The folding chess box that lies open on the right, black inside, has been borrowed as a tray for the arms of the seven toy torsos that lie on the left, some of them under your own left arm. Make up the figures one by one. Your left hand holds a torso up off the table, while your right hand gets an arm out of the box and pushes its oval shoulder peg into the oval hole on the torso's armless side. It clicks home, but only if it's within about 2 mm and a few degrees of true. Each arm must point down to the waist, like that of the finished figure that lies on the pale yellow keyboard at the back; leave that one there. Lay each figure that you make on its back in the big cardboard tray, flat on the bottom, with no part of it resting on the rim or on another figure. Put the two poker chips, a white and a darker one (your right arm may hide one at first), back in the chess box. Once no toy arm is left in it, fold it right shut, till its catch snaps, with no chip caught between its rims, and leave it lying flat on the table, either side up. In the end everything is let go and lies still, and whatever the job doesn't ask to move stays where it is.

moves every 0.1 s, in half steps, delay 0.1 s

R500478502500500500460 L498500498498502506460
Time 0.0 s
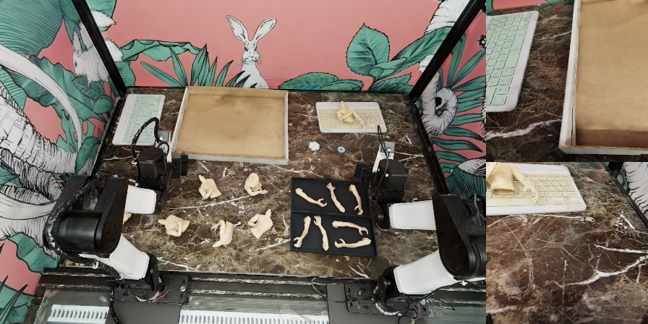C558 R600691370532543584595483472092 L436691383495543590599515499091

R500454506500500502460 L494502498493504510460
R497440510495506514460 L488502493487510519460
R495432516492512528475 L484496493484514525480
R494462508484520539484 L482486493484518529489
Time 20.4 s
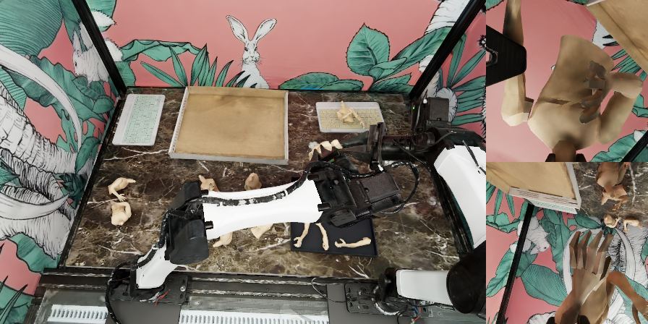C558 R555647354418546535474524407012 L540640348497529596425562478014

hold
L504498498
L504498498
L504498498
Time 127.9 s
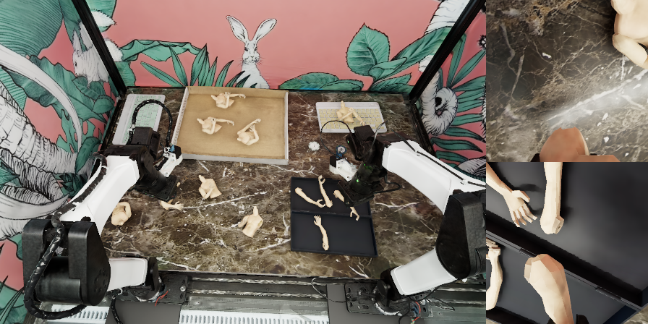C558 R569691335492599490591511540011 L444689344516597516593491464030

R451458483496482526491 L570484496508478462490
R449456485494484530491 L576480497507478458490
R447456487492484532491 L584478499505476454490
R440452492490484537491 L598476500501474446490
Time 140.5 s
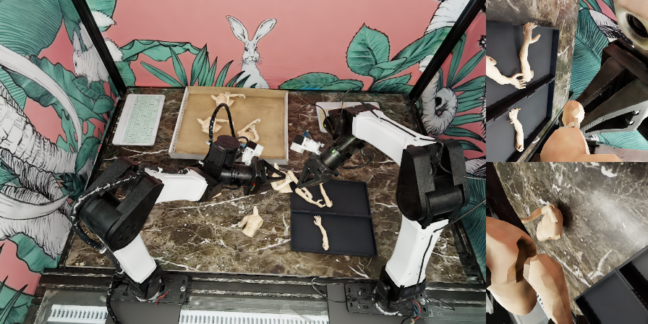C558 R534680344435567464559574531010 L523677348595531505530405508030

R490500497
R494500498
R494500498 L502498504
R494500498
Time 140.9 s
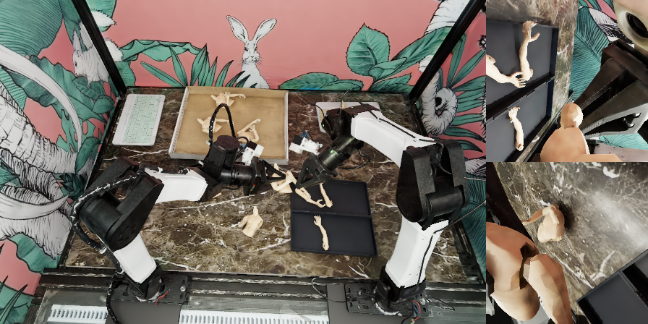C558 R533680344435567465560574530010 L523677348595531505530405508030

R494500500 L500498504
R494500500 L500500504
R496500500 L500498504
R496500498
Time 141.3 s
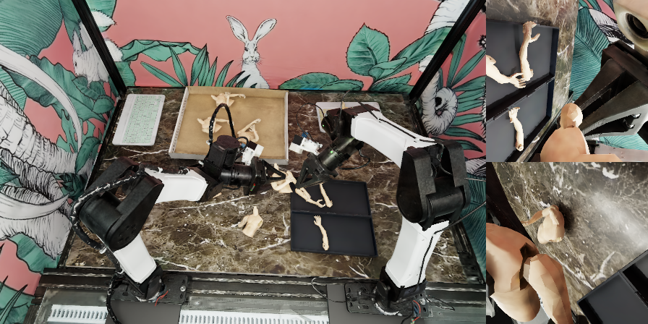C558 R533680344435567465560574530010 L523677348595531505530405508030

R496498498
R496498498
R496498498
R496498498
R498498498
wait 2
R494494496502498504491 L502498502
R490490495502496506491 L502500502
R477480487501494512491 L504504506500498502490
R461470480499492520491 L505508510500496504490
R450460473496490526491 L507514512500494506490
R436450466494488534491 L509518517500490506490
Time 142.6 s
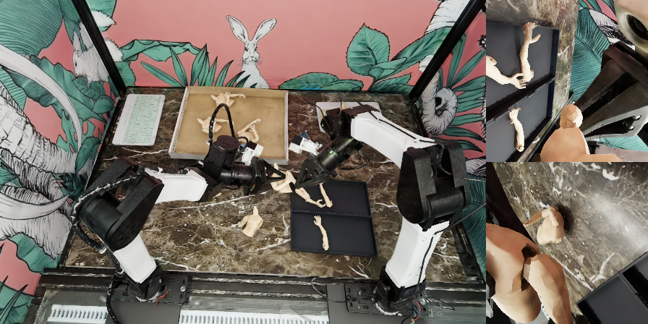C558 R533680344435568466560574531010 L523677348595531505531405508030

R440450462492490534491 L509518511502494506490
R450452461488492531491 L510518507504496506490
R448438469490496537491 L511504517508494502490
R445426477489500543491 L510492525512492501490
R443418478495498546491 L508484529512492497490
R441410482499498550491 L506476532512490495490
R443422474499494546491 L507488522508494499490
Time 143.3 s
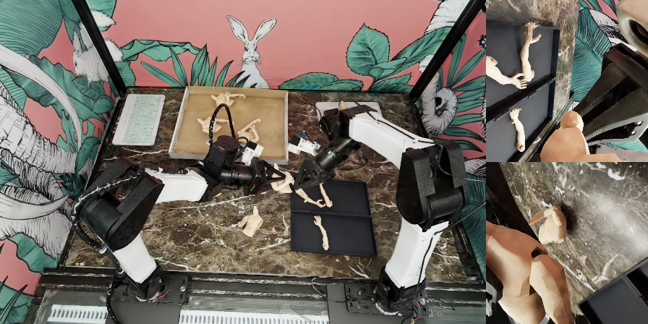C558 R532680344435568465560574532011 L523677348595531505530405507030

R444436466495490540491 L507502514504494502490
R456452473496492532491 L505506510500496504490
R465462480494494526491 L503506508
R471470484497496522491 L504506506498496504490
R471470484497496522491 L501506508
R477476487497496518491 L502506506
R483482489497498514491 L502506504496498504490
R487486491497498512491 L502506504
R488490493497498510491 L502506502496498504490
R492492496498500506491 L502506502496498504490
R496496498498500504491 L502506502494498504490
R500500500498500502491 L500506500494498504490
L500506500494498504490
L500506500494498504490
L500506500494498504490
L500504500494498504490
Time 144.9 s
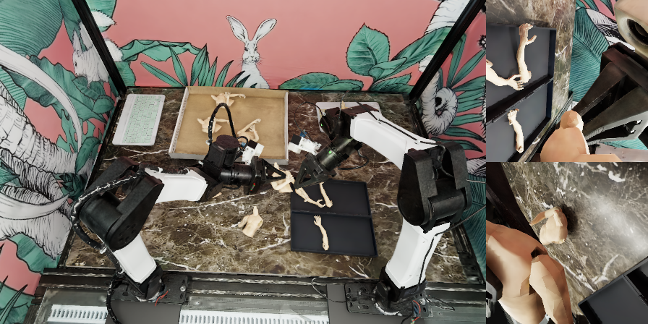C558 R532679344435568466560573533011 L523676348595530505530405505030

L500504500
L500504500
L500504500
hold
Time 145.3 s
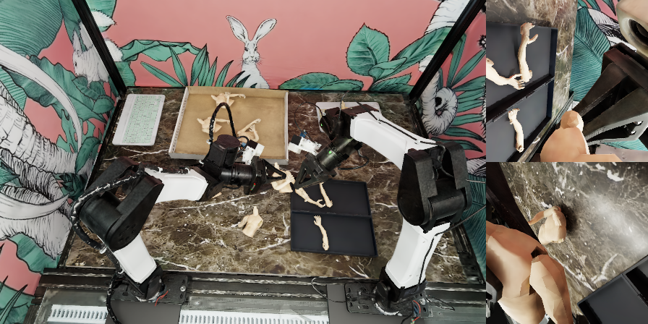C558 R532679344435568466560573532011 L523676348595531505530405506030

hold
hold
L498502502
R496498502
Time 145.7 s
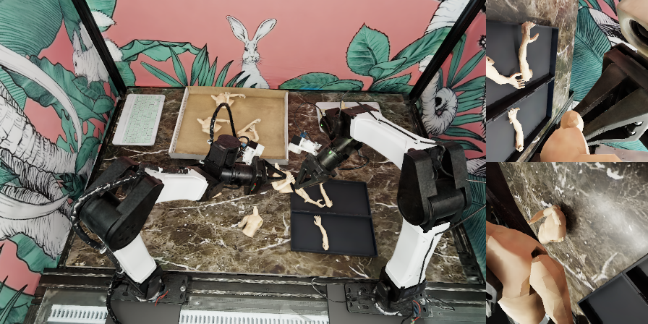C558 R532679343436568466560573532011 L523676348595531505531405507030

R496498502
R496496502
R498496502
R498496502
R498496502
R498498500500500502519 L500500500
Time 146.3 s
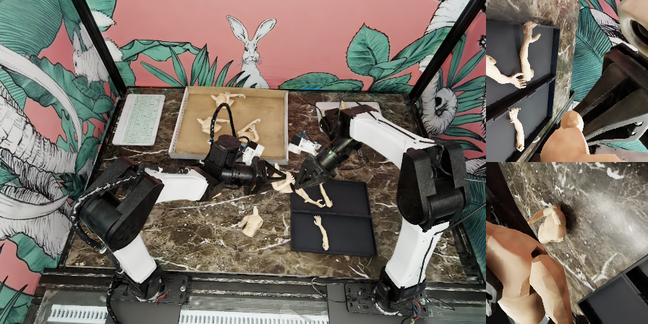C558 R532680343435568465560573532011 L523677348595532505531405508030

R500500498500500500519 L500500498500502500490
R502500498500500498516
R512506501499502490500 L502496496
R520500505499504490500 L502496494504506498490
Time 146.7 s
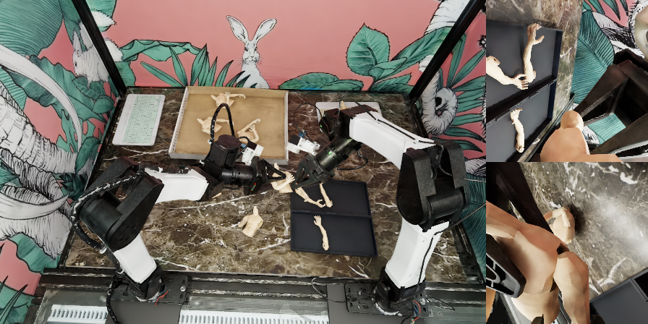C558 R531679343433565465556576534029 L523677348594533506532406510030

R525492510497504488500 L502496494504506498490
R535484514497504488500 L500500494
R545478521497506488500 L496506494
R545482519497506488500 L481526485
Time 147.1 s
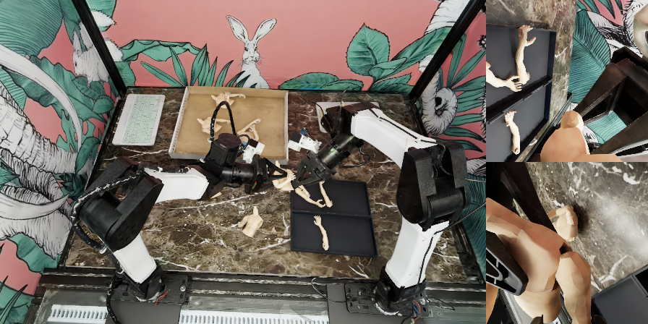C558 R532676344433565464555576535029 L524675349595530506530405507030

R543486515497506486500 L469546476496502506490
R538486500507500480500 L470550474492502507490
R533488484516496473500 L475542476492502507490
R536498472528492464500 L491512487
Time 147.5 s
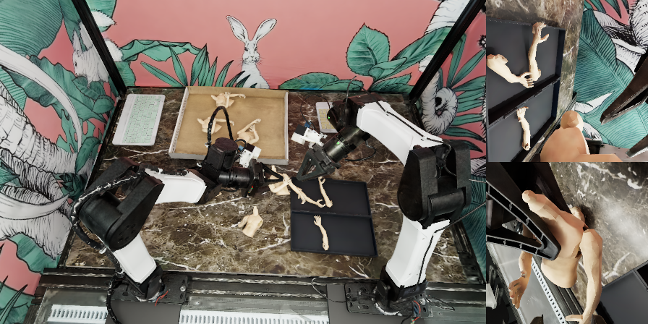C558 R534671345431563465552577536029 L521679347594533506532406508030

R540502466541488456500 L495502492
R542514471547490453500 L501502522498496502490
R547526487549494451500 L509500551494488504490
R548534505543502455500 L514498565492486505490
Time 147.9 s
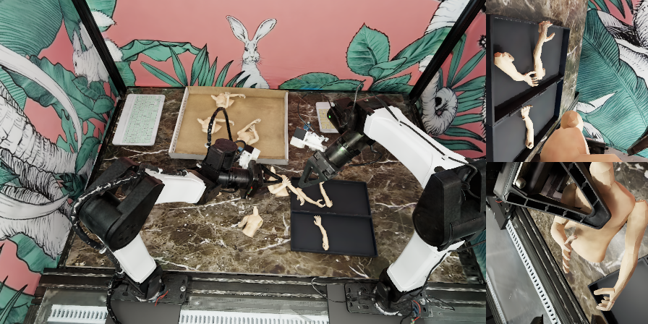C558 R533665337437572470552567553029 L521680348594534506533406510030

R549536517541506456500 L517496579490480505490
R549534523541510458500 L515502583488478507490
R547532521543510459500 L512506589483474509490
R544528527536512462500 L508508569486480507490
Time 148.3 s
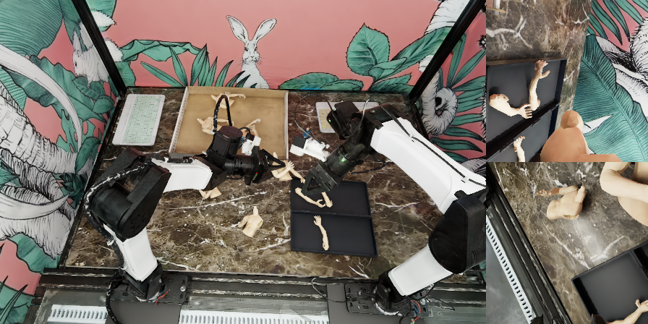C558 R535665333445581479553554566029 L524679361592537514535407515030

R544526531538514464500 L506508568484480507490
R546528535540518464500 L503510572483478509490
R546530533542518465500 L506510589481474509490
R544524537538518468500 L502510568486478507490
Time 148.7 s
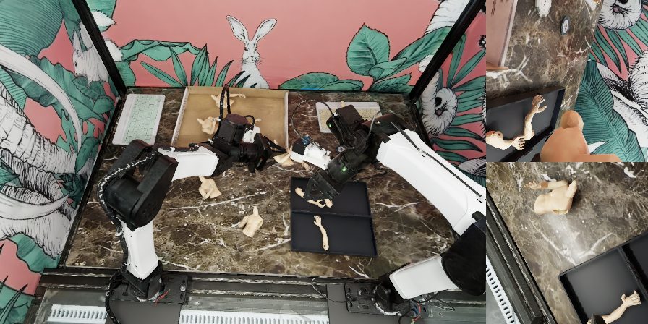C558 R536666330450586488554542574029 L525679372588541522536410523030

R543524545540520468500 L498512568484476507490
R543532549542522467500 L495516572483476509490
R541534547546522465500 L496514590481472509490
R541526551542524471500 L495512572486476507490
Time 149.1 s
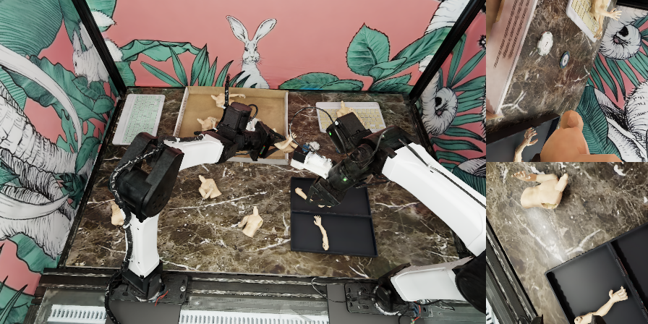C558 R537668329455589497553529579029 L526679384584546530537413532030

R540526559546526471500 L490514569484474507490
R540530565548528471500 L488520571481474509490
R540536561552528469500 L486520587481470509490
R538524565546530473500 L486518567486476507490
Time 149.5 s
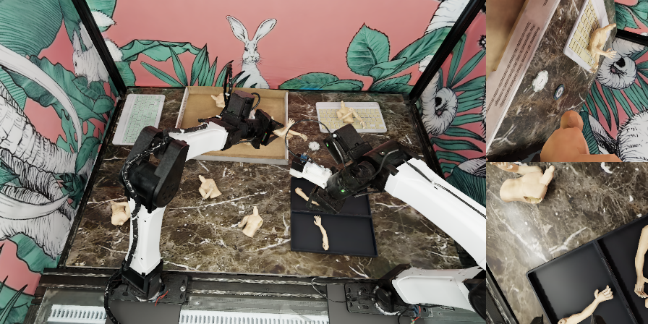C558 R538672328461592507553516583029 L525680396578551537536416541030

R538526570548532475500 L480522563484474507490
R535530574552534473500 L478524567482470507490
R538540570554534473500 L477522581484468507490
R538544572558534472500 L465524586481464509490
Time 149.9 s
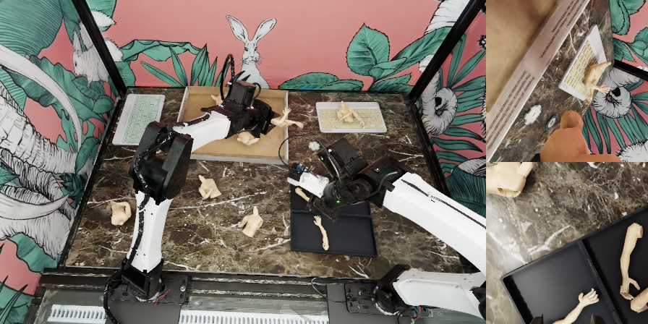C558 R539678328469593518553501585029 L523681408570556544533419549030

R539544579564538472500 L457528583481462511490
R537538578564538476500 L457530573481464511490
R539534577566540478500 L453534571481462511490
R539526577569540480500 L448538569479460511490
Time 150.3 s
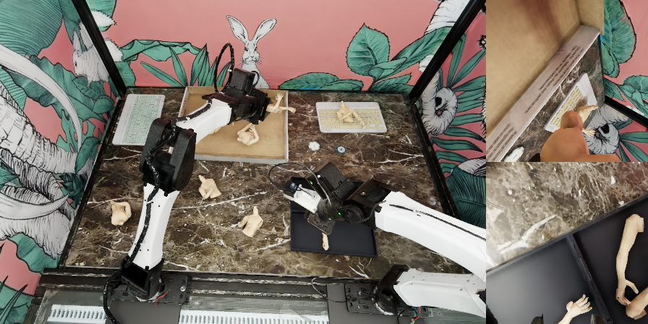C558 R541690328480593531551483584029 L518681422560561553527423558030

R538516572567540484500 L450538559481464509490
R534494572557538492500 L440540556481460511490
R530476572548538497500 L432544554481458511490
R526468568542538501500 L441540546483462509490
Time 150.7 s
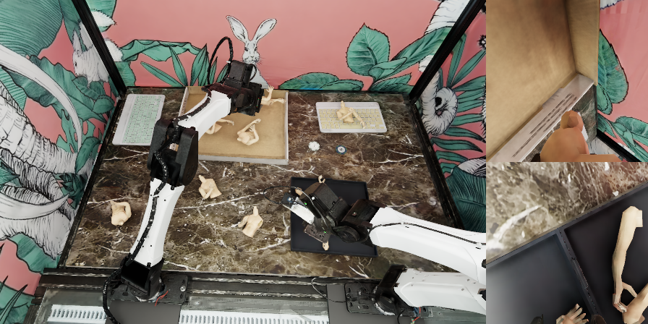C558 R543696330487588545550467580029 L511684432547566558520428566030

R528474558536536500500 L446554535483468509490
R529478552532534500500 L452566523486472507490
R531480550530532500500 L461570516488478505490
R529480544526530500500 L469564512490480505490
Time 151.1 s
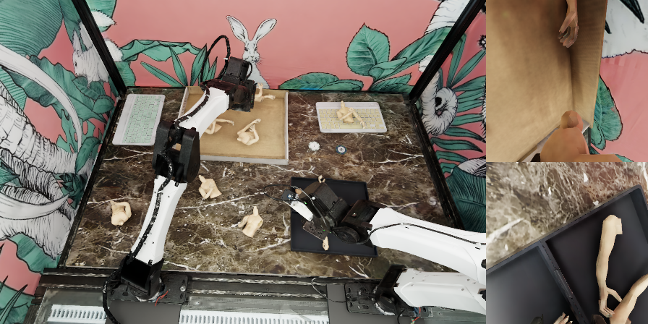C558 R543695332488586550553463576029 L504688438536570561513431572030

R526480540524526498500 L475554512492484503490
R524480534520520497500 L483548509494488502490
R522484525516516495500 L490540507496492500490
R519490517510510493500 L492534505498494498490
